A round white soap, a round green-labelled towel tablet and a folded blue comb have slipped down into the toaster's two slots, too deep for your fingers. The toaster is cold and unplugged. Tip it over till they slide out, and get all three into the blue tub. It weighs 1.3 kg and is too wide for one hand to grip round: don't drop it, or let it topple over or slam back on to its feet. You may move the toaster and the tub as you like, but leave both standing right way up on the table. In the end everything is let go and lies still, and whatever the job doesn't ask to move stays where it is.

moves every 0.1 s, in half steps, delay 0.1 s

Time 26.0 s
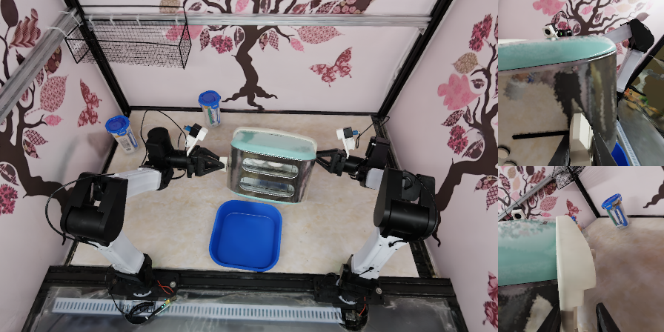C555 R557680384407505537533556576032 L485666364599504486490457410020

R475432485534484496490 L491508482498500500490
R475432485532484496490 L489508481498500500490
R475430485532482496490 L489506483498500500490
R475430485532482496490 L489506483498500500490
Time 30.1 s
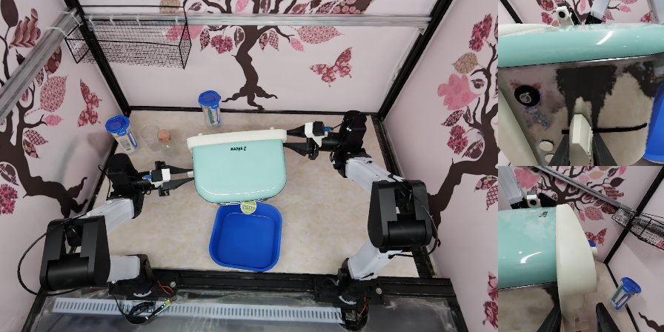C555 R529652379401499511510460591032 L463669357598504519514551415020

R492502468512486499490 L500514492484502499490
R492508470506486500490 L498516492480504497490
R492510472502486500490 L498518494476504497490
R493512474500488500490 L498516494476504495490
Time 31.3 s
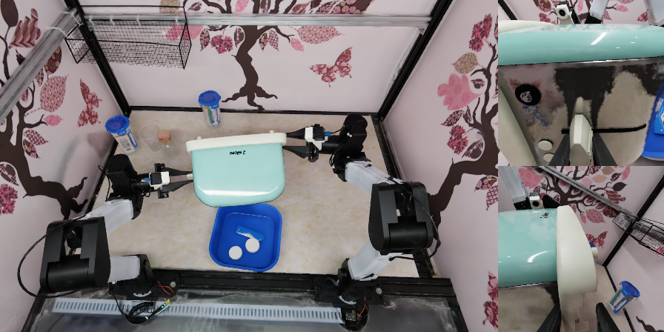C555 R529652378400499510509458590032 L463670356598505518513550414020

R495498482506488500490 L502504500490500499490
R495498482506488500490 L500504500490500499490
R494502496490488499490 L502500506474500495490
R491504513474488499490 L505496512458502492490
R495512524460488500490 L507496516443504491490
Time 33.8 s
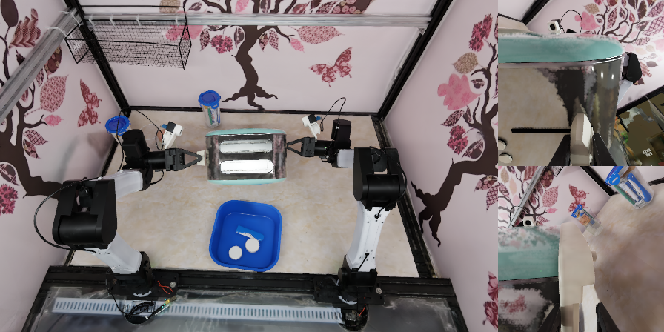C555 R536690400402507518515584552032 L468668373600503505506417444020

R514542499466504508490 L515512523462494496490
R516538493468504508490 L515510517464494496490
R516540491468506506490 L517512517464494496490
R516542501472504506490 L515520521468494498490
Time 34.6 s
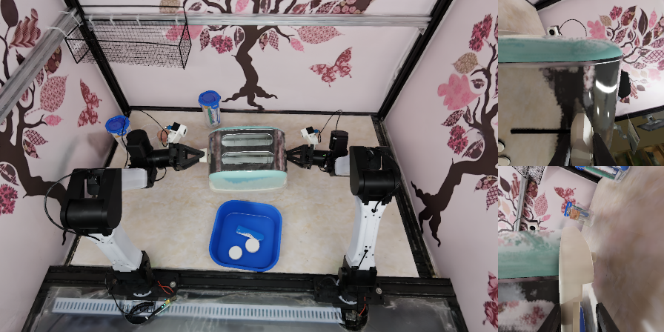C555 R537700398402508518513595527032 L469671378600503507505405469020

R517528519488502501490 L515522523484496501490
R517528521488502501490 L515522525486496501490
R519524517492504500490 L515520519488496501490
R519518515494504500490 L515514515492496500490
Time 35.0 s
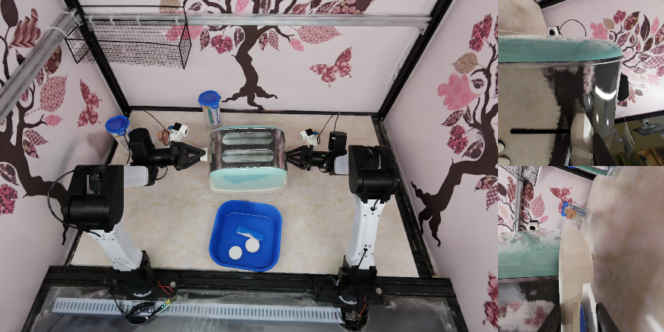C555 R537703399402509518513597522032 L469673380600503507505403474020

R519512515 L515510511494498502490
R521510515 L517508509
R521508515 L517510509
R519508517 L514510507
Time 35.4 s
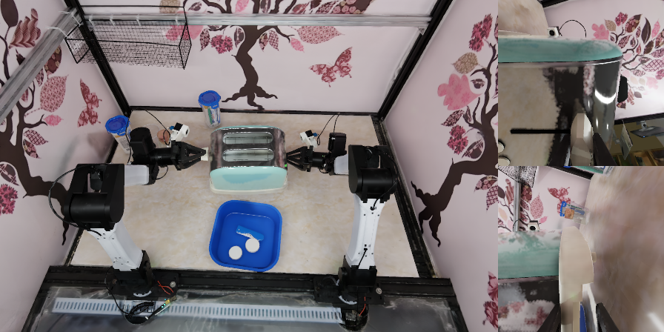C555 R537704398402509518513597519032 L469673381600503507505403477020

R519508517 L512510505
R517508517 L512510505
R517506517 L510510505
R515506513 L510508505
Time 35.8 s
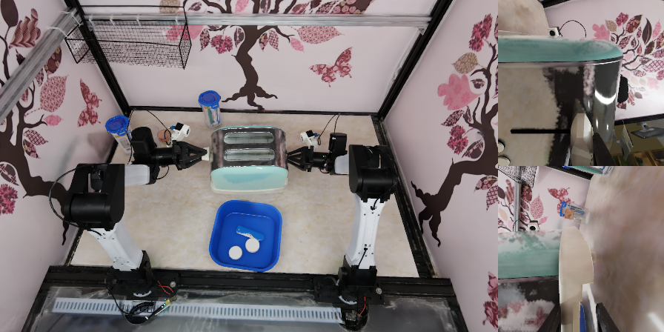C555 R538704399402509518512597520032 L470673381600504508505403476020

R511504509 L506508504
R508502508 L504506502
R506502508 L500506500
R504500506
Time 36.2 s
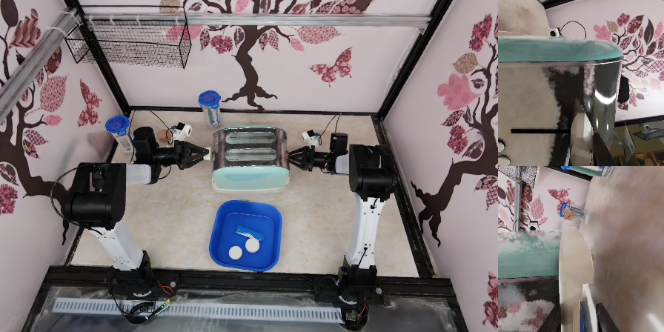C555 R539705400402509518512597520032 L471674382600504508506403476020

R504500506
R504500504
R504516504 L498518498500500500490
R504532506 L498532500504500500490
R502542506498502496490 L494542500508500500490
R502542504 L492544496514500501490
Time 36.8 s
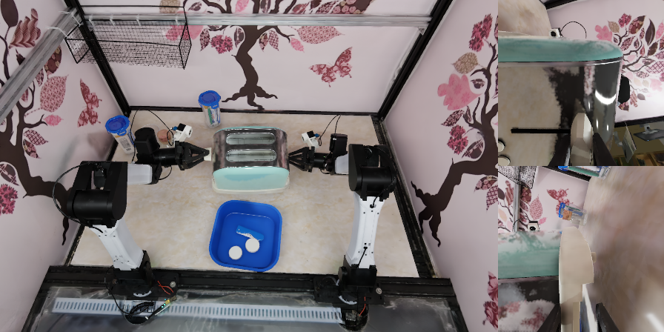C555 R539709400402509518512597520032 L471678383600504508506403477020

R502534502500502494490 L488536493518500501490
R500528500500502494490 L483528491522500501490
R500522498498502494521 L483516491520500501490
R498518496496502496521 L487510489518502501490
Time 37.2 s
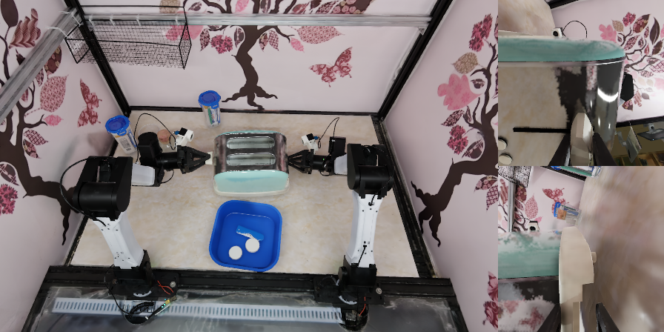C555 R540711401402510518514597521032 L471682383600505508507403476020

R498520496496504496519 L489508489518502501490
R500532496492508492500 L487508487518502501490
R500534496494508492500 L487508487518502501490
R500534496494508492500 L487508487518502501490
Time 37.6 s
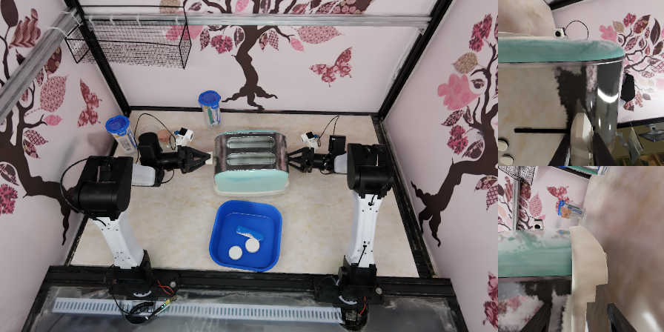C555 R539710401402508516511597522052 L471682383599505509507404475020

R519526489494512494500 L488508493512502499490
R539520480494518496500 L488508497504504498490
R557512481492526494500 L490514509492504496490
R568496492494532492500 L491516521480504495490
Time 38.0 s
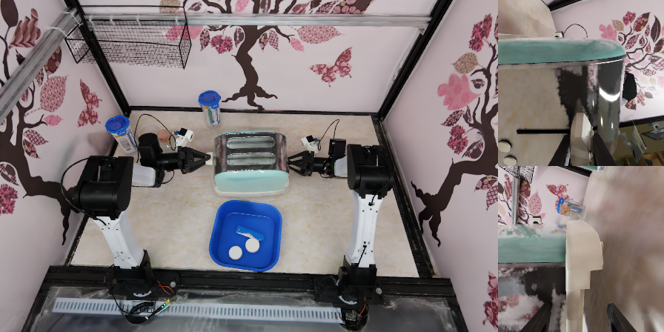C555 R541711396402507518511597522052 L471683384599505509507404473020

R568488500493534490500 L492518529470504496490
R560488503493534490500 L494516528466506494490
R550490503491532490500 L495514522468506494490
R544494504489530491500 L497512516470506494490
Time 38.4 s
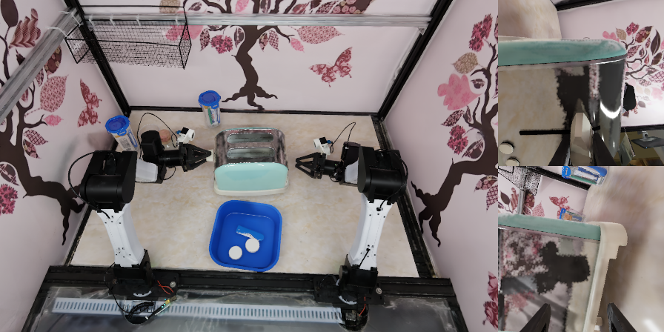C555 R549706394404507528514597522052 L471686390599504510506401489020

R536498506489528491500 L496508506478508495490
R531500508489526491500 L498504502480510495490
R525510511488522493500 L498504502482508497490
R521518513488520493500 L498506502482506497490
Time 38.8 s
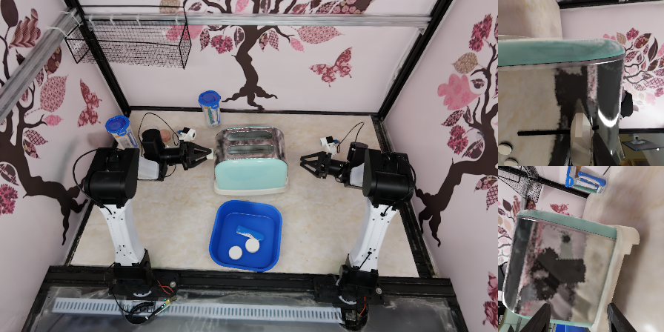C555 R552702393406508532516596522052 L471686391600503508504400493020

R521524513488518493500 L498508500482502499490
R519524511488518493500 L498508502484502499490
R519524511488518495500 L498508502484502499490
R519524511488516495500 L498508502484502499490
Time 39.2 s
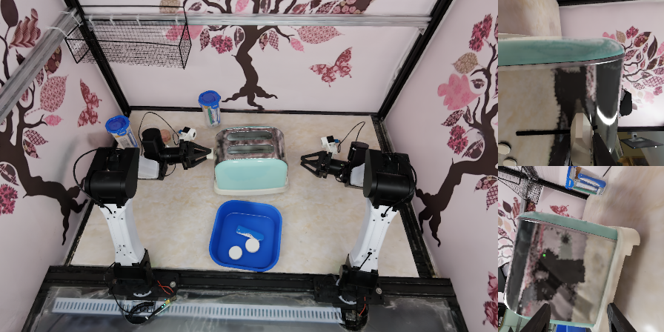C555 R552702393406509534516597520052 L471686392600503506503400493020

R517520511490514495500 L498510502484500499490
R513514509494512494500 L498510500484500499490
R506510506496506496500 L498510500486498499490
R502504502 L498510500486498499490
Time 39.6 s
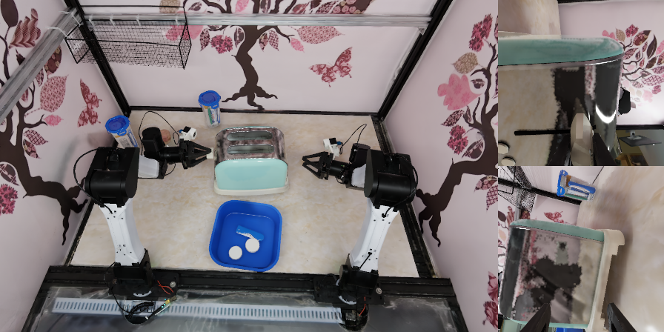C555 R554705394409512539519597515052 L471686392600503505503400494020

L498510500488498499490
L498510500488498501490
L500510500490498501490
R500496502 L500508500492498500490
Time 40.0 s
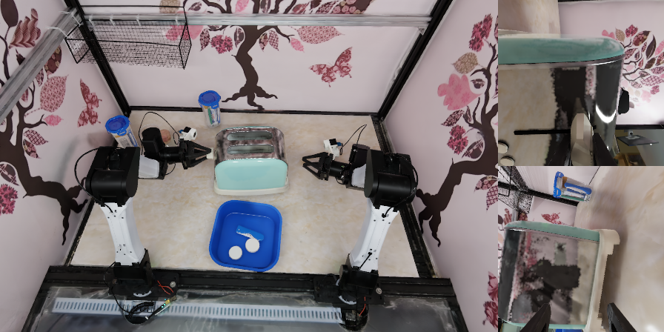C555 R554705394409513539520597514052 L471686392600502504502400496020

R500496502 L500506500494498500490
R500496502 L500506500494498500490
L500506500
L500504500
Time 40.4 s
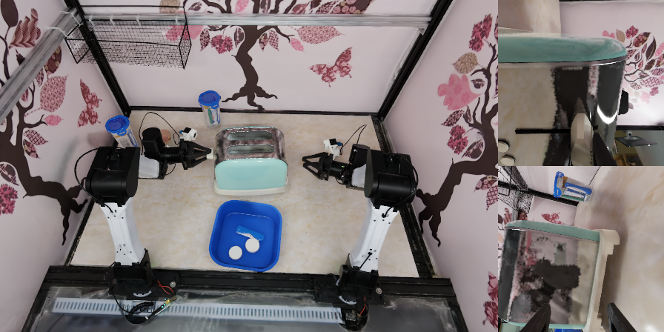C555 R554705394409513539520597514052 L471686392600502504502400498020

hold
hold
hold
hold
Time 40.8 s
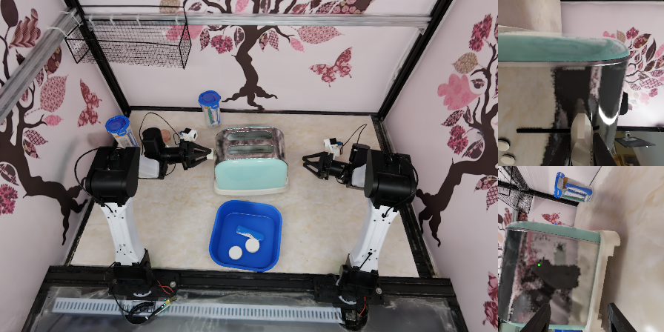C555 R554705394409513539520597515052 L471686392600503505503400500020

hold
hold
hold
hold
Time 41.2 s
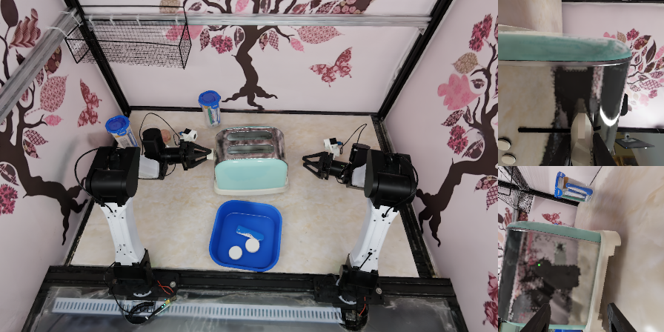C555 R554705394409513539520597515052 L471687392600503505503400501020

hold
L500484498512500501536
L500470496520500503536
L488468495526496505528
L477454491542496504500
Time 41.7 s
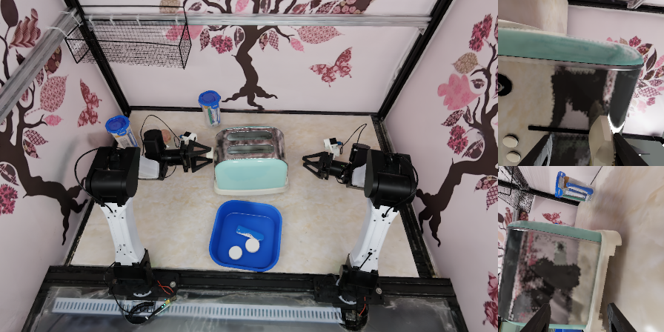C555 R554705394409513539520597515052 L471689392600505509504400509054

L453452485554488507500
L437448475565484510500
L438438471569484512500
L446430473567486514500
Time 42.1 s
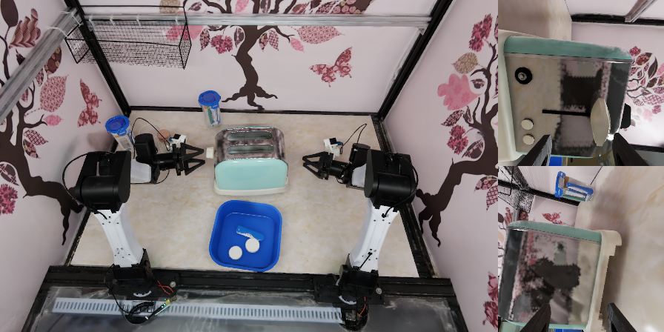C555 R554705394409513539520597515052 L461689390597508523508400502054

L473434481561496513500
L491442486553504509500
L504452492544510508500
L506456492540512506500
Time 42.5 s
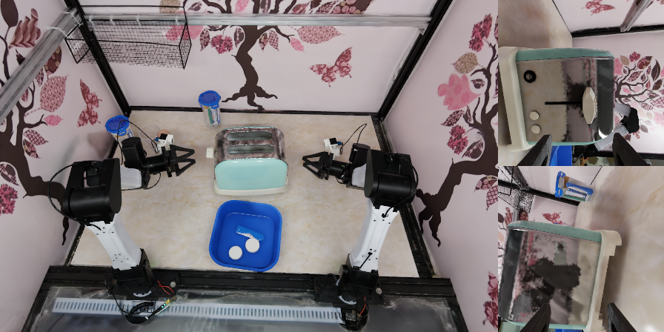C555 R554705394409513539520597515052 L457686388595510530512401494054

L506454492540512504500
L508450492540512504500
L506452494538512504500
L506460492532510502500
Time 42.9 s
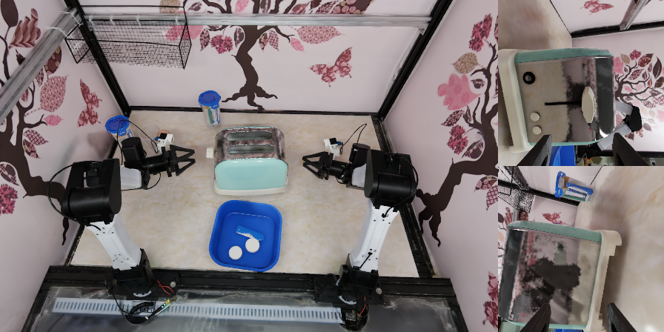C555 R554705394409513539520597515052 L457684388595509529513402486054

L504472496522508501500
L502486500512506501500
L502494502
L500498504
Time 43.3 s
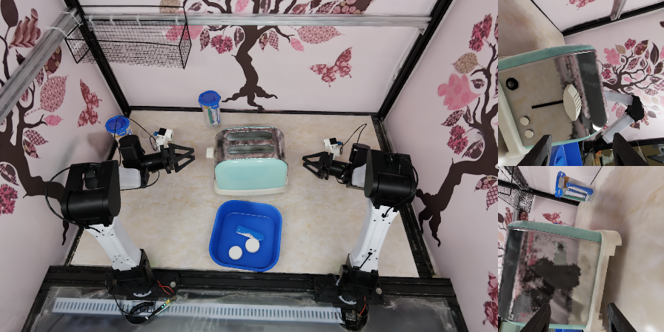C555 R554705394409513539520597515052 L458681387596507526513404475054

hold
L500504502494498498500
hold
hold
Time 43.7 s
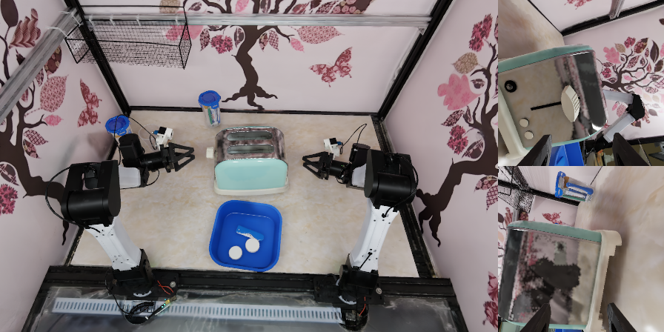C555 R554705394409513539520597515052 L458680387596507526513404475054

hold
hold
hold
L500504500
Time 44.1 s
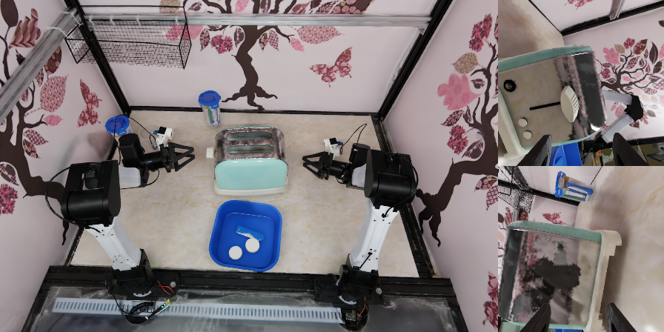C555 R554705394409513539520597515052 L458680387596506526513404476054

L500506500
L500506500
L500508500
L500508498
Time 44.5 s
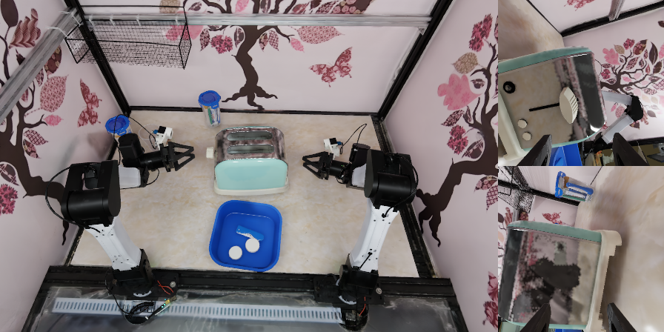C555 R554705394409513539520597515052 L457680387596506527513404475054

L500508498
L500506498
L500504500
hold
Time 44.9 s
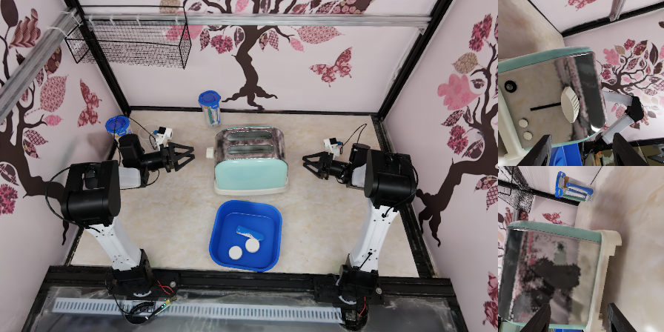C555 R554705394409513539520597515052 L457680387596506527513404476054

done
